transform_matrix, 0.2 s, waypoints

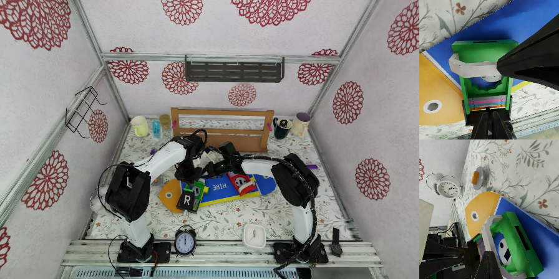R 302 93 84, -10 86 -50, 38 -43 -82, 0. L 252 132 104, -12 -10 -99, -28 -95 13, 6. Camera -140 60 876, 64 -1 -77, 0 -100 1
right matrix: 0.918 0.383 -0.104 0.302 0.276 -0.427 0.861 0.093 0.285 -0.819 -0.497 0.084; gripper: 0.000
left matrix: 0.951 -0.284 -0.117 0.252 -0.297 -0.949 -0.105 0.132 -0.081 0.134 -0.988 0.104; gripper: 0.006

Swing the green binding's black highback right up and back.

right matrix: 0.918 0.383 -0.106 0.302 0.277 -0.425 0.862 0.094 0.285 -0.820 -0.496 0.085
left matrix: 0.949 -0.283 -0.136 0.247 -0.297 -0.950 -0.099 0.133 -0.101 0.134 -0.986 0.104; gripper: 0.005
